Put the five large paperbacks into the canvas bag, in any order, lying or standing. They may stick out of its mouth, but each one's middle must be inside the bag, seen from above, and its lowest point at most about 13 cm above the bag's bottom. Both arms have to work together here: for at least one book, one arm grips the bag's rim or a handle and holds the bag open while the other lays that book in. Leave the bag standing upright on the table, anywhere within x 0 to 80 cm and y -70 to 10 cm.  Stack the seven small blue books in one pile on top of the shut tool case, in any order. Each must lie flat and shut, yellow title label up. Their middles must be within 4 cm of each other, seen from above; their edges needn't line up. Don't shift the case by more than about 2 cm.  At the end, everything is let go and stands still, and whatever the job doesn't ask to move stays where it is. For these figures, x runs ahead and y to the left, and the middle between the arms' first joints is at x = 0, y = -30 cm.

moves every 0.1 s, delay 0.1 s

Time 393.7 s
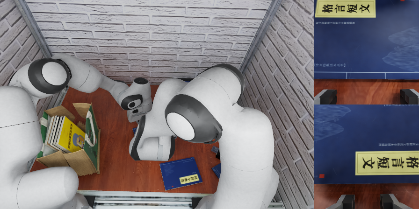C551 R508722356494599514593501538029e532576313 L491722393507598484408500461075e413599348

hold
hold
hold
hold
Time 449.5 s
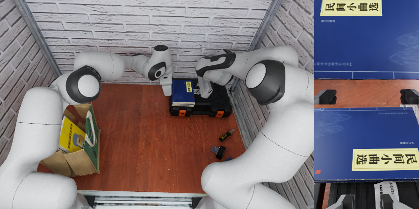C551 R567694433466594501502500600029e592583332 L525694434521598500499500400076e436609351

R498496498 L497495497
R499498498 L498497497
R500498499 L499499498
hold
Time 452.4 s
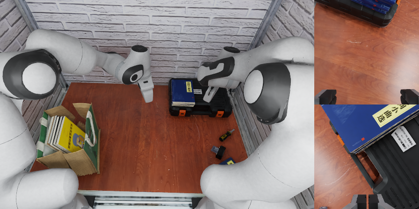C551 R579679407496600498555504583002e577564308 L487682408502600498537498407076e421575328

R502502501502502496505 L490497481502494502500
R501502502502501496505 L497498488502496500500
R501502502502500496505 L501499492
R501502502502500496505 L502499494
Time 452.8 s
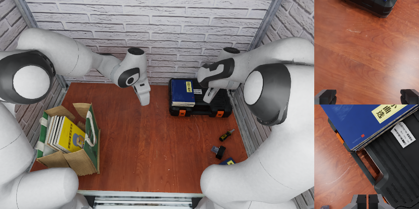C551 R580679406497600499557503582002e576564307 L482681404499600499541499409076e421571322

R500502502501500498505 L503499495
R500501501501500499505 L503498495
R501500501500500499505 L502498495
R501500501500500499505 L501498496
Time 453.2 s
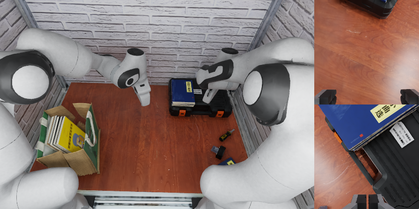C551 R580679407500600500557500582002e576564307 L483682403500600499542499409076e420571322

R501500500500500500505 L499499498
R500500500500500500505
R500500500500500500505
R500500500500500500505
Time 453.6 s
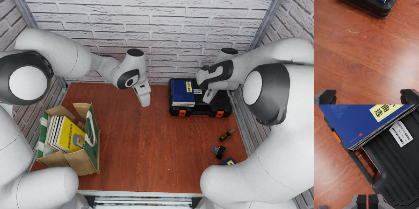C551 R580679407501600500558500582002e576564307 L483681402500600500543500410076e420570321

R500500500500500500505
R500500500500500500505
R500500500500500500505
R500500500500500500505
R500500500500500500505
R500500500500500500505
R500500500500500500505
R500500500500500500505
R500500500500500500505
R500500500500500500505
R500500500500500500505
R500500500500500500505
R500500500500500500505
R500503498500502501505e500500501
R502511493499507503505e500501502
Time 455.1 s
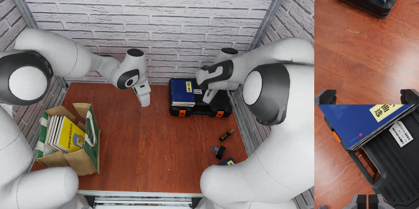C551 R580679407501600500558500582002e576564307 L483681402500600500543500410076e420570321

R504522484498515506505e500501503
R507534473498525510505e500502505
R512545463497534512505e499503507
R519552453496542512505e498504509
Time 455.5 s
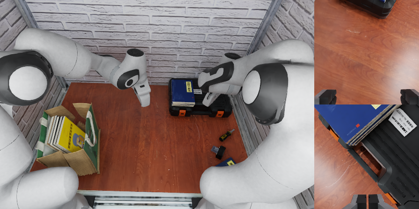C551 R582685402495600499570504571002e575564308 L483681402500600500543500410076e420570321

R526555445496549510505e497504511
R533555437495554507505e496505512
R539552429495558503505e495505512
R543546423494560499505e493504511
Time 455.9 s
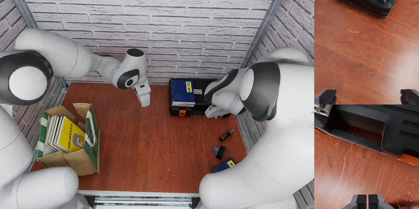C551 R591700384485599500595515528002e575564309 L483681402500600500543500410076e420570321

R545538418494559495505e491504510
R544529417494556492505e490503508
R540521420494551491505e490503507
R534514428494544490505e490503507
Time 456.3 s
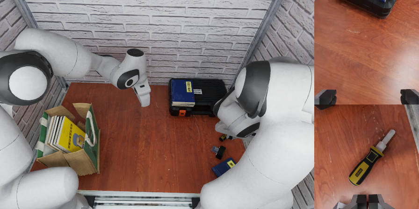C551 R604710362488599503596512475002e573565310 L483681402500600500543500410076e420570321

R526508442495535491505e491503507
R517505461496524493505e492503507
R509504481498514496505e493503508
R505503494499507497505
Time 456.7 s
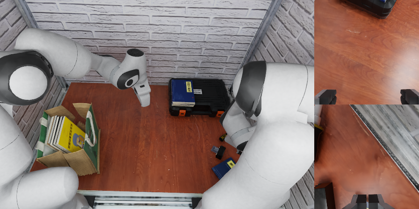C551 R613712340498600501578502438002e572564310 L483681402500600500543500410076e420570321

R503503500499503498505
R503503502499502499505
R502503502499502499505
R502503501499501499505
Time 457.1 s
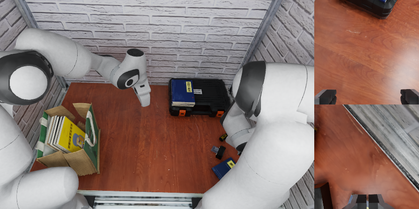C551 R614712339499600501576501435002e572564310 L483681402500600500543500410076e420570321

R503503502499501499505
R503503502499500499505
R503502503499500499505
R502501502499499499505
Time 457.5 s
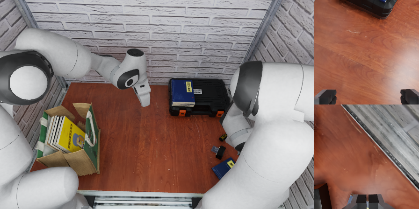C551 R614713339500600500575501434002e571565311 L483681402500600500543500410076e420570321

R501501502500499500505
R500500501500500501505
R500500500501500501505
R499499500501500501505
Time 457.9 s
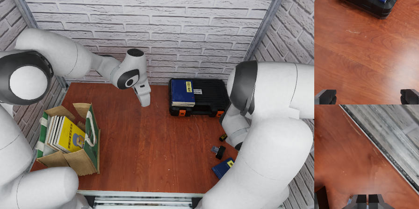C551 R615713340501600499575499434002e570566312 L483681402500600500543500410076e420570321

R499499500501500501505
R499499500500499501505
R499499500500499501505
R498503499500499501505
R499506499500499501505
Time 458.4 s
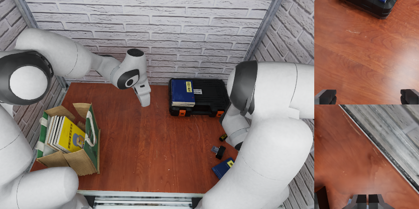C551 R615713340501600499575499434002e570566313 L483681402500600500543500410076e420570321

R499511499501500501505
R500516499500500500505
R502519498499500499505
R503521498498500499505
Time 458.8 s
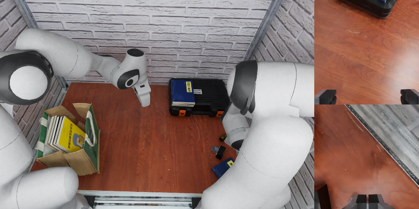C551 R613715340499600501575502434002e571566314 L483681402500600500543500410076e420570321

R504517498498500499505
R504516499498500499505
R503514500499500499505
R502512500499500499505
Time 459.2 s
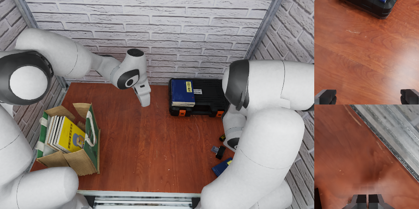C551 R613720339499600501575501434002e570570321 L483681402500600500543500410076e420570321

R502510500499500499505
R503509500499500499505
R503508500499500500505
R503507500499500500505
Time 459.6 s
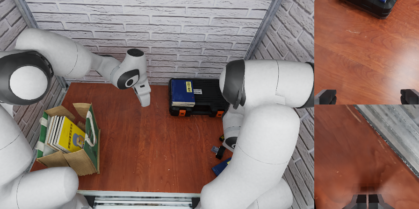C551 R613722339500600500575500434002e570572324 L483681402500600500543500410076e420570321

R503506500500500500505
R502506499500500499505
R502506499500500499505
R502507499499500499505
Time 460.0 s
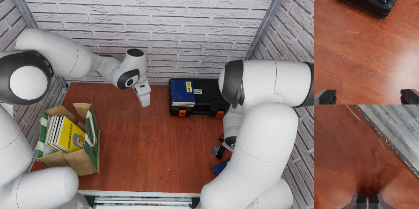C551 R613723339500600501575501434002e570573325 L483681402500600500543500410076e420570321

R503507500499500499505
R503507500499500499505
R503506500499500500505
R503505499499500500505
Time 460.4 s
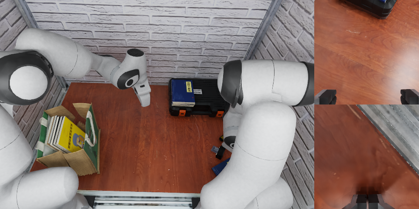C551 R613724339500600500575500434002e570574327 L483681402500600500543500410076e420570321

R503503499500500500505
R502503499500500500505
R502502499500500500505e498503504
R502502500499500499505
